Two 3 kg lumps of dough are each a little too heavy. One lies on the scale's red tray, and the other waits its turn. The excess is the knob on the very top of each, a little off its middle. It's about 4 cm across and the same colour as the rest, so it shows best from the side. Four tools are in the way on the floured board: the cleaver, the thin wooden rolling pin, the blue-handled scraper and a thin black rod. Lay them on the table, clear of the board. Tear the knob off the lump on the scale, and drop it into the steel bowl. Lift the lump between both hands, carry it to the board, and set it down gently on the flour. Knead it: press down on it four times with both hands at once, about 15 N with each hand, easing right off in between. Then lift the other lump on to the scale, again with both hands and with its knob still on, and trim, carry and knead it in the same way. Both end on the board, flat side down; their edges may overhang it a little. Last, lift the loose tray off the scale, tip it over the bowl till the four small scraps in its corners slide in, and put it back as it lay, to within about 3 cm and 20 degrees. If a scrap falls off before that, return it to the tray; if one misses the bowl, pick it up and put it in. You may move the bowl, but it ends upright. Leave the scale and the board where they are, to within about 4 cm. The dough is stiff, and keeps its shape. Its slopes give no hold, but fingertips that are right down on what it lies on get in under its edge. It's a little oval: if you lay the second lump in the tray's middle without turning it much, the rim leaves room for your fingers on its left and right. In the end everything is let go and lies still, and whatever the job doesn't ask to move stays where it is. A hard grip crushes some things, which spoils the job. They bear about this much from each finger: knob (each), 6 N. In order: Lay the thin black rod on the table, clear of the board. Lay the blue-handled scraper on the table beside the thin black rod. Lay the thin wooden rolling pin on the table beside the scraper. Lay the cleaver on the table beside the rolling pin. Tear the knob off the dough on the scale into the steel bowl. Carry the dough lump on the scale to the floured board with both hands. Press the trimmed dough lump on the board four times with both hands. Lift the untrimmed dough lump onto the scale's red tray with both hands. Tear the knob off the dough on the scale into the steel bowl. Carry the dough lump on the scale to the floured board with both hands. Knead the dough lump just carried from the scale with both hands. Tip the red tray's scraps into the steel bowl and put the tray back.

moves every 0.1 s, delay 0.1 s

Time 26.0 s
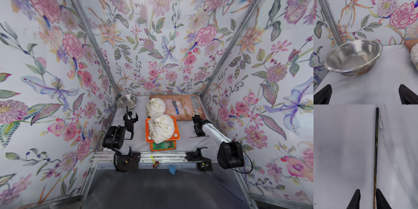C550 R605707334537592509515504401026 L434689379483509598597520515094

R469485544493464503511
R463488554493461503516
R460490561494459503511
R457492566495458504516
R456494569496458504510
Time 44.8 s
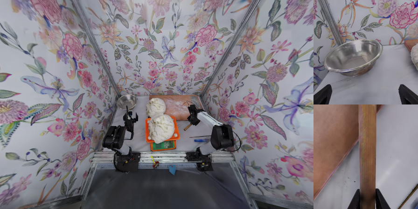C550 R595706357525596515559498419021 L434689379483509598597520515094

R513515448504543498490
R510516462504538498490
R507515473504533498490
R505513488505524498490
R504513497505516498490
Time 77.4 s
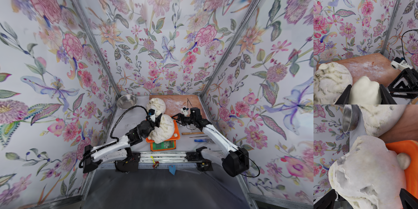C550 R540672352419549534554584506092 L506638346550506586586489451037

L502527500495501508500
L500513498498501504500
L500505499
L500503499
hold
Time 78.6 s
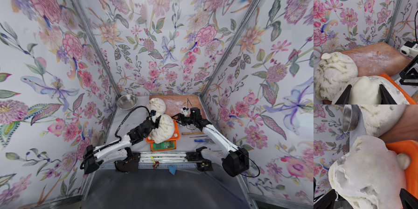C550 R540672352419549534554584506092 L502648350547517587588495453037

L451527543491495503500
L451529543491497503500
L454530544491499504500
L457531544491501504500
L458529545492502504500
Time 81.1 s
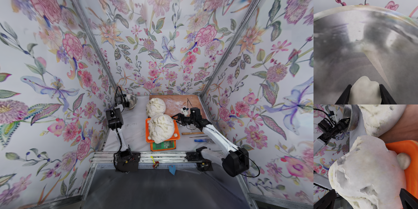C550 R540672352419549534554584506092 L411707427507566575600497494037

L490492512505500503500
L491493511505500503500
L491494510504500503500
L491495509504500502500
L492497507503500502500
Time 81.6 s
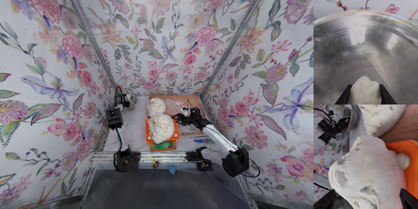C550 R540672352419549534554584506092 L410706429506564576600498494037

L494500504
L498501501
L501501501
hold
hold
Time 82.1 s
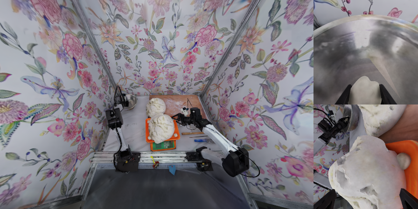C550 R540672352419549534554584506092 L408706430505563578600500494037

hold
hold
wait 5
L501500499500500500519
L501499499500500500519
L501498499500500500512
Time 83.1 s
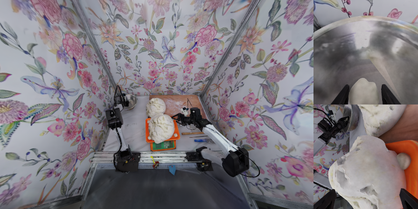C550 R540672352419549534554584506092 L408705430505562578600500494049

L501497498
L502485497
L504473495
L506459492
L507445489
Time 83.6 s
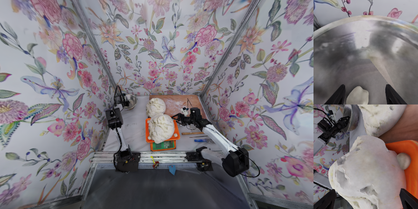C550 R540672352419549534554584506092 L408705430505564577600500494056

L514442480499500495508
L522447473497501490508
L538459455493502484513
L551470442489503479509
L562479429486504476513
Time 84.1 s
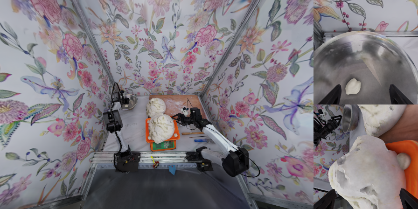C550 R540672352419549534554584506092 L413688423510564576600493493069

L565483425485504475508
L565486423485503475511
L564488423484503475507
L563489422484503475510
L563489423484502475507
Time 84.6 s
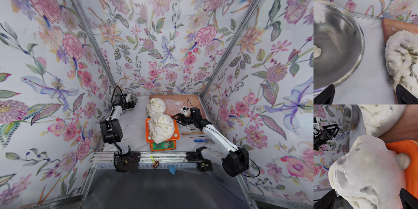C550 R540672352419549534554584506092 L436680399531568567594467491087

L562491422484502475505
L562492422483502475500
L561494422482502475500
L560496422481502474500
L558498424481502474500
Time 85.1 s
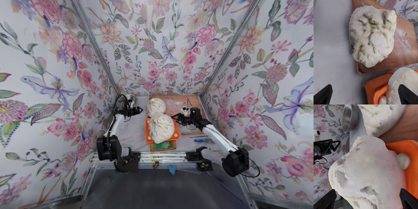C550 R540672352419549534554584506092 L459675373552565556581442492092

L556498426480501474500
L547498436481501476500
L540497446482500478500
L527498462485499483500
L519499473488498487500
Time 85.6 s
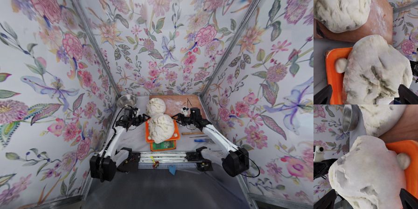C550 R540672352419549534554584506092 L479672350571556542562422500092

L510500483492498491500
L504502489494499494500
L501504491496499497500
L501505492497500498500
L501505492497500498500
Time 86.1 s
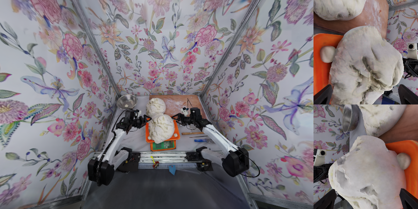C550 R540672352419549534554584506092 L483671346575553540556417506092

L500505492
L500504493
L500502495
L500501497
L500501498
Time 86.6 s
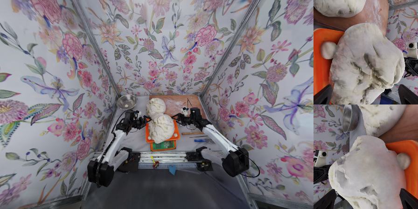C550 R540672352419549534554584506092 L483672344576552539554416507092

hold
hold
R499507500 L501508500
R498515500500501500500 L502515501
R497524500 L504523502500501501500
R496528502500503500500 L506525504
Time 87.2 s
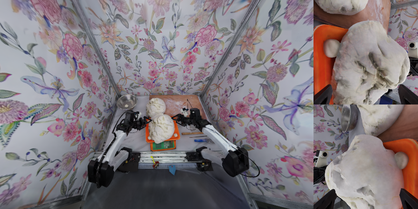C550 R540675351420549533554584505092 L483675343576553538554416509092

R494524504501503500500 L506522507
R493519506502502501500 L505520508503500500500
R494514507502502502500 L505514509504499499500
R494514506501502502500 L504512509504498499500
R492514503499502502500 L506512507501498499500
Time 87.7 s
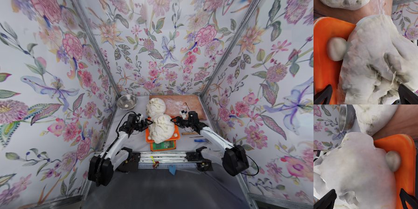C550 R538682351419547535552585507092 L486682343578551537552415506092

R491514500496502503500 L506511505499498499500
R488513497494501505500 L509510504498498497500
R487511495493500507500 L511508503498499494500
R484510493493499507500 L515506502499500493500
R483509491492498506500 L517503500499501492500
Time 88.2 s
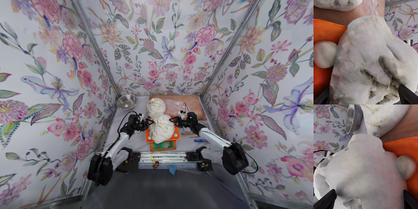C550 R534681352416539536546588510092 L489682345581543539546411503092

R481506489492496505500 L520499498500503491500
R477503486493494504500 L524496496501506490500
R476500486495492504500 L524495495502507491500
R475498485497491504500 L525493494503508492500
R476497486498491503500 L523494494503509494500
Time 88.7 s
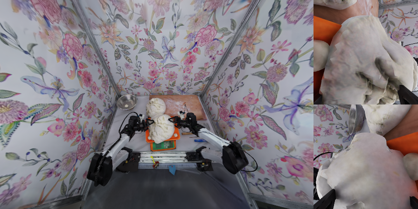C550 R532681351414537536541591505092 L491681345584536540537407505090

R477497486499491503500 L522494493504509496500
R478498486500490503500 L521495493504509497500
R478497486500490503500 L521495493504509497500
R479498486501490502500 L521495493504509497500
R479498486500490502500 L521495493504509497500
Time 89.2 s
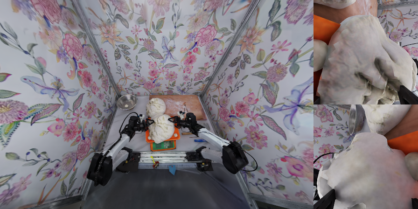C550 R532681351414537536540591503092 L491681345585535540535407506090

R479498486500490502500 L521495493504510497500
R479498486500490502500 L521495493504510497500
R488479498508494505500 L512478501511505496500
R496460510516499507500 L503461509517501494500
R496460509516499507500 L503461508516502494500
R495463508514499507500 L504465508515502495500
R495464507514498507500 L505466508515502495500
R495464508514498507500 L506467508514502495500
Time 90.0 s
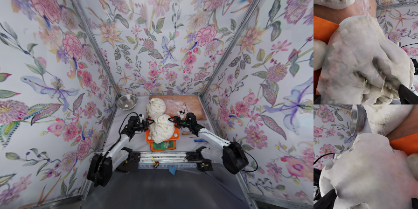C550 R531680352414536537540592504092 L491680345585534541535406505092

R495464508514498507500 L506468508514502495500
R494464507514498507500 L506469508513502495500
R494465507514498506500 L506470508513502496500
R494466507514498506500 L505472508512502496500
R486470493509491508500 L512476499509507495500
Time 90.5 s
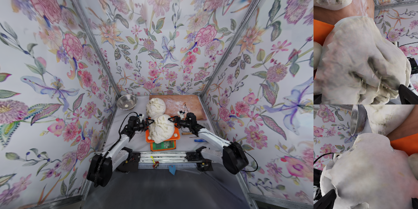C550 R531680352414535537540592505093 L491679345585532541534406503093

R477475479505483509500 L520480489506513494500
R477476480505484509500 L519481489506512494500
R478476481505484509500 L517480490506512494500
R479476481505485509500 L516480490506511495500
R479476481505485509500 L516480490506511495500
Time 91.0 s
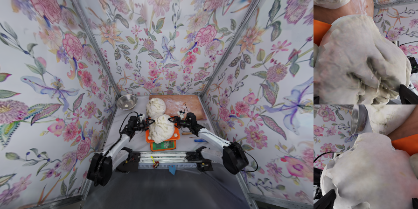C550 R531680351414535536540592506093 L492679345586532540533406503093

R479476481504485509500 L515480490506511495500
R479476481504485509500 L515481490506511495500
R479476481504485509500 L515481490506511495500
R479476481504485509500 L515481490506511495500
R490486493503493505500 L509473499510506495500
R502496505502502500500 L502466507515501495500
R501496504 L503467507515501495500
R501495503 L503467507514501495500
R500495503 L503467506514501495500
R500495503 L503467507514501495500
R500495503 L503467507514501495500
R500495503 L503467507514501495500
R500495503 L503468506514501495500
R500495503 L503468506514501495500
R488482491505492506500 L510470497512507494500
R477468479508483511500 L517472487510513493500
R477468480508483510500 L517473488509513493500
R478469480508484510500 L516473488510512493500
R478469480508484510500 L516473489510512493500
R478469480508484510500 L516473489510512493500
R479469480508484510500 L516473489509512493500
R478469480508484510500 L516473489509512493500
R478469480508484510500 L516474489509512493500
R479469480508484510500 L516473489510512493500
R477463480510483511500 L518469487512514493500
R476457479513482512500 L519465485515516493500
R476445480517482513500 L520454486519516492500
R476434481521481515500 L520444487522516491500
R477425481520481514500 L520435487521516490500
R478417481520482514500 L520427487520516490500
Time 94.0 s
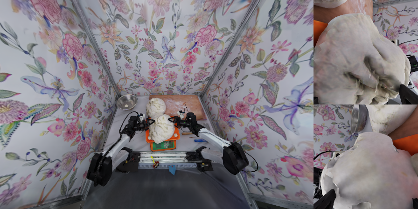C550 R531679351414536536540591506094 L493678345586532539534406501094

R481408482521482515500 L521416488521515490500
R483403483521482515500 L523410489521515490500
R485411484520481515500 L525418492520514490500
R486422484518481514500 L527429494518513490500
R493439489514480513500 L536436501518513489500
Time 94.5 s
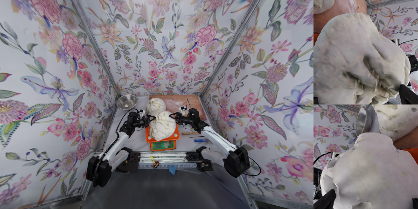C550 R533666353414534538541591510094 L494665347587530540534406497094

R499453495510480512500 L545439509519514488500
R509458504509481512500 L557439520519514487500
R514458512510480512500 L563434528522513486500
R518456516511481514500 L570427533525513484500
R519453518512481515500 L574421534527512482500
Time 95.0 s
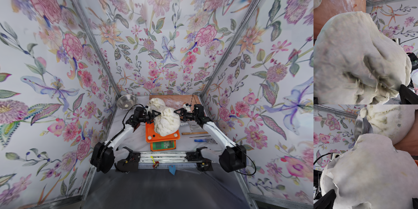C550 R545664363416537539541591504094 L506663356587533536535406501094

R517453516512481516500 L575419532528513482500
R514456513511481517500 L575419529527513481500
R513460513509481517500 L576423527525513482500
R512462513508481518500 L578426526524513482500
R512464517507481519500 L581427527523513482500
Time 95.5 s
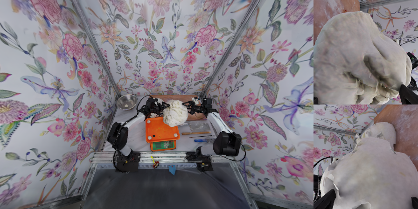C550 R566662382420535549542591503094 L527661376589531534534406498094

R512465518507482520500 L583427526522513483500
R507467516507482521500 L581427521522513483500
R503468514507482521500 L578426516521513483500
R492469507507482521500 L570427506521512483500
R485470503507481521500 L563428499520512483500
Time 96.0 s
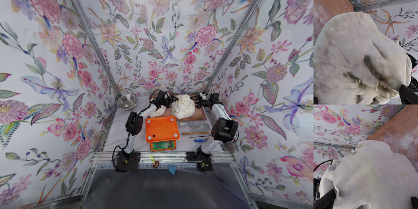C550 R589663401426535557544590502094 L549663397590530530533406496094

R474478495506480521500 L554432489520512483500
R468485493506480520500 L550436483520513483500
R463493490506479520500 L547437479522513481500
R461498489505479520500 L546436477524513480500
R461501486505479521500 L547439474524513480500
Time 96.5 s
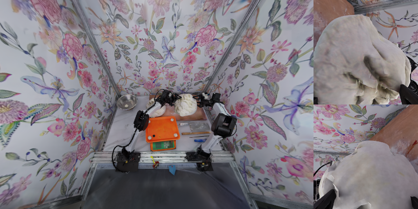C550 R598671409429535561544590499094 L558670407591531529533406496094

R461503485506478521500 L548440473524512480500
R463504484506478522500 L550439472524512479500
R464503484507478522500 L551437473525512479500
R463496483508478523500 L550430472526511479500
R462489481508478523500 L548422471527511479500
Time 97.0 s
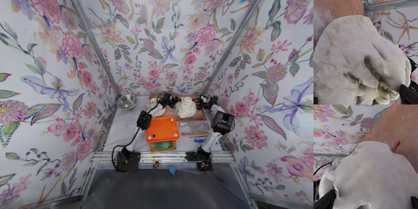C550 R602686411429536561542591495094 L562684410590534527535406499094

R458477480509477522500 L544411469528511479500
R455468479509477522500 L541403469528511478500
R453463479510478521500 L540399469529512478500
R453462479510478521500 L539398469529512478500
R453462479510478521500 L539398469529512478500
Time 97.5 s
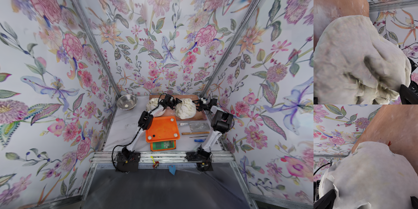C550 R604691411429536561541591495094 L564689410590535528536407500094

R452463478509477521500 L539399469528512478500
R452464478508477521500 L538400468527512478500
R452464478508478521500 L538399468527512478500
R453467478508477524500 L539408471527511478500
R454471478508476526500 L540417475526510479500
R454478479508476526500 L541425476526510479500
R454486479507476526500 L542432477525510479500
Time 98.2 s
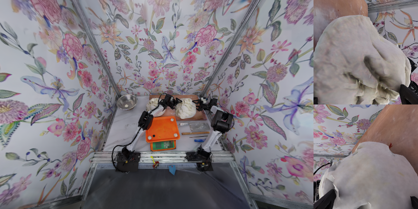C550 R604691412429534562541591497094 L564689411590534528536407499094

R453485478507476525500 L540435475524510480500
R452482476506476525500 L539434474523511480500
R451475475507476525500 L538431473523511481500
R451471474508476525500 L538429472524511481500
R451470474508476525500 L538429472523511481500
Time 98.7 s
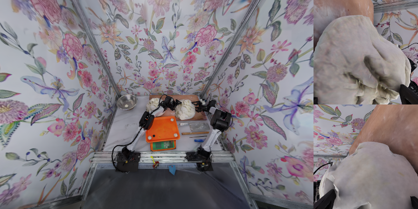C550 R605699413429534561541591496094 L565697412589534528536407500094

R451471474507476525500 L537432471523511481500
R450474474506476525500 L537435471522511482500
R450476473506476525500 L537438471521510482500
R450481473504477525500 L537446471519510484500
R451484472502478525500 L536455471517510485500
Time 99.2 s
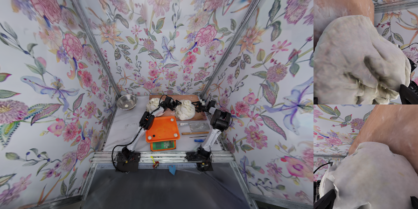C550 R605700414429534561541591497094 L565698412590534529536407499094

R451490472499480525500 L535468471514510488500
R451493471497481525500 L534480471511509491500
R451509467490483525500 L530510467503509497500
R450524464482486526500 L525542463495508503500
R450533461477487526500 L522559460491508506500
